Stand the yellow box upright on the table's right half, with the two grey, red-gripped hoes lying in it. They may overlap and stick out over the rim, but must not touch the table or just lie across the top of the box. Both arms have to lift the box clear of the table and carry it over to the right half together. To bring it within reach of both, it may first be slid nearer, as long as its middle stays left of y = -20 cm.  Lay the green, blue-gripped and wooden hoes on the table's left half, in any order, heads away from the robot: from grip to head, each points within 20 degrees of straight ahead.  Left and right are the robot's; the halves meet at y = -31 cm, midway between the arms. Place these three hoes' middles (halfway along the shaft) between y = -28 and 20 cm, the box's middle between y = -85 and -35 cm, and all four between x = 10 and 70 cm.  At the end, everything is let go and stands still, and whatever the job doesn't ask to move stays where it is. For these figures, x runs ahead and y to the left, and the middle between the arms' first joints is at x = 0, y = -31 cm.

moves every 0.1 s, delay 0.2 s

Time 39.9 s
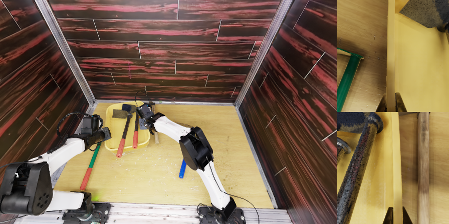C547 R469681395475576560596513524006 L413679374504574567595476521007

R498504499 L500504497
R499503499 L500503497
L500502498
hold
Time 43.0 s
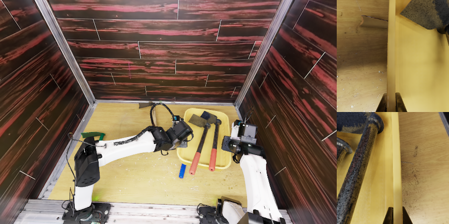C547 R580665349506578562597511477006 L521664356536573558593473477007

R538535489508497504495 L547540496503505506493
R525547494508496504495 L532549498503503506493
R516550498508496504495 L521551500503502505493
R503541502508496504495 L509541502504501505493
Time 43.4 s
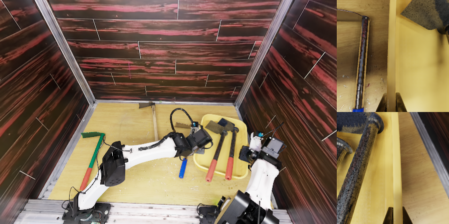C547 R600674340511578562594511468006 L542673352540573555591473469007

R496530505508495504495 L502531504504500504493
R492518508508495504495 L497521505504500504493
R491513508508495504495 L495516506504499504493
R489510507507495504495 L493513505504499505493
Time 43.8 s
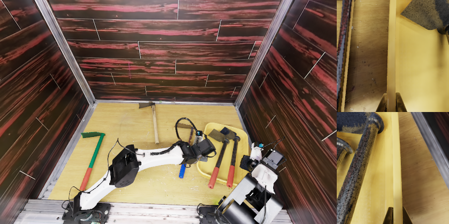C547 R605690338511579561593513466006 L547688350540574553591474467007

R487510505507495505495 L492513503503500506493
R484510499503496507537 L486513499501500509535
R481511494500497509537 L481515496499501512535
R482508492499497508526 L480512495499501513525
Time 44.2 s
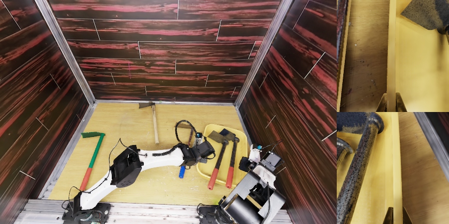C547 R605693338511578562593513467011 L548691351541573554591473467011

R481510487496499508500 L474515493498502516500
R483503486498499505500 L471508493498502516500
R484498486499499504500 L470500494498502515500
R488494486501500501500 L470492495499502513500
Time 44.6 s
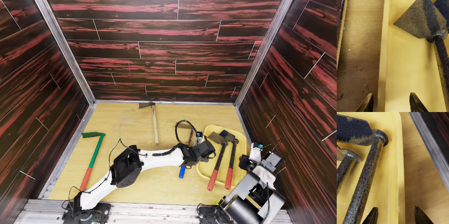C547 R606690340512573567594512469042 L550690352545570556589469468041

R491494487501501499500 L472489495499502511500
R493499488500501499500 L476494495499502510500
R494505489498502500500 L479502496499502510500
R492516488495502504500 L477515495498502513500
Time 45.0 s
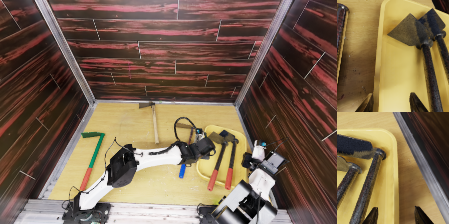C547 R608681341521565573595505468042 L550680352549566557587464467041

R490522487493501506500 L475525494497503517500
R489525487493501507500 L473529493496503519500
R488525486492501508500 L473528493496503519500
R487526486492501508500 L473528493496502519500
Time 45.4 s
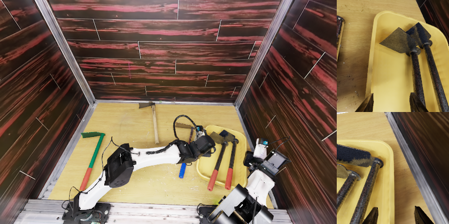C547 R609677341525561575595501468042 L552675352553562559585459467041

R487527486492501509500 L473528493496502519500
R487526486492500508500 L473527494496502518500
R489521488493500507500 L475525494496502517500
R492513492495500505500 L479520494497501514500
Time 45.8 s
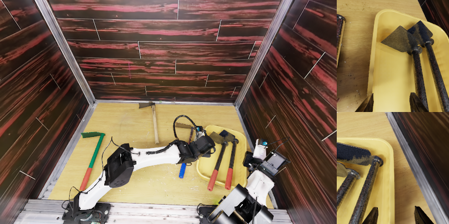C547 R609679340524563574595502467042 L551677352551563558586461466041

R495507496497500503500 L484513494497501511500
R497504498 L488510494498501508500
R499502499 L491507495498500506500
R499500500 L494505497498500504500
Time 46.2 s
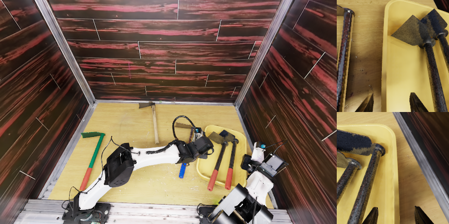C547 R607683338521567571594506467042 L547681352546568557588469465041

L497504498
hold
hold
L502499500
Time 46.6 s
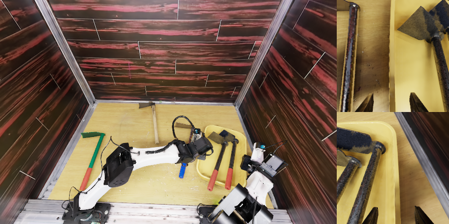C547 R606684337521568570594506466042 L544682351543572555590473466041

L503498501
L503498501
L503498501
L503498501
L502499500
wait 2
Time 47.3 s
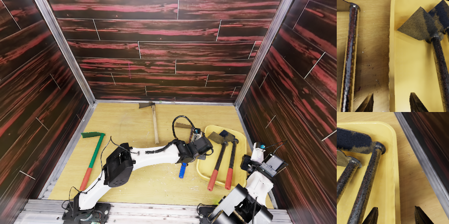C547 R606683337521568571594506466042 L545682351543571555590473466041

hold
R496496491500497500509 L497499510503499499500
R492492481500495501509 L493496520506499499500
R490485468500495502525 L480500537509497500500
R487481461500494504521 L466506552512495502500
R489483467500495504531 L463516552512493502500
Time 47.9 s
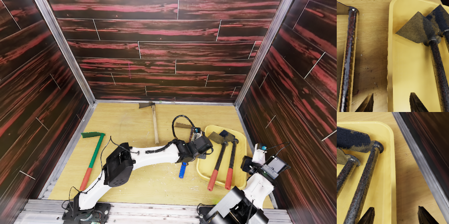C547 R607682334523567571594504466055 L545681353544570557589472465041

R491485477500495504519 L468521547511494501500
R492491491500496504511 L481521527508496501500
R494493499501497503500 L490520512505498501500
R496493503502498502500 L497514503503500501500
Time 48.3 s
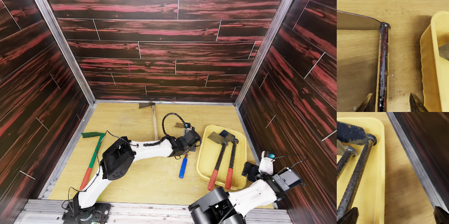C547 R608677323525568569593503464089 L534688367538567563592476470041

R498493503503498502500 L497514501502500502500
R498493504503498502500 L496514500502500504500
R498493504503498501500 L496514500501500504500
R498493503502498501500 L495515499501500505500
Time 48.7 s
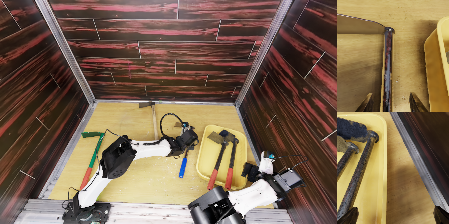C547 R606677322522569569594504465089 L533690370539564566592474471041

R498493503502498501500 L495515499501500505500
R499494503 L495515499500500504500
R499496502 L496513499500500503500
L498510499
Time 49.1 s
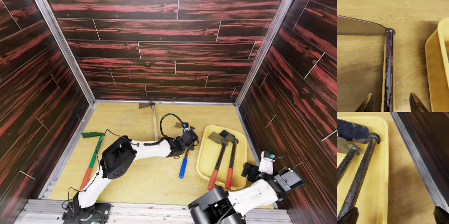C547 R606676322522568570594505467089 L532690371538564567592476470041

L499508499
L500505499
hold
hold
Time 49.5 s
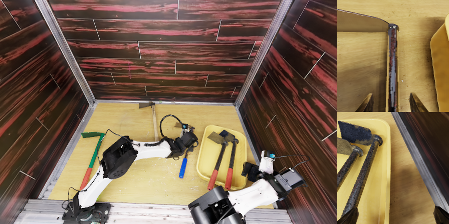C547 R606675323520567571594506468089 L532693370537564567593478470041

hold
L503510498499501502500
L505520497498501503500
L506527497498501504500
L508525498498501503500
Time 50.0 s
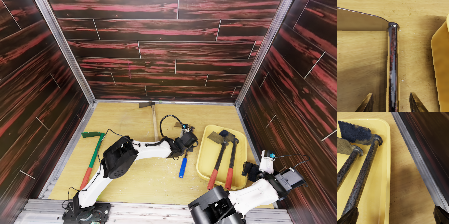C547 R606675323520567571594506467089 L532693370537565567593478470041

L510512500
L511501502
L507501501
L505501501
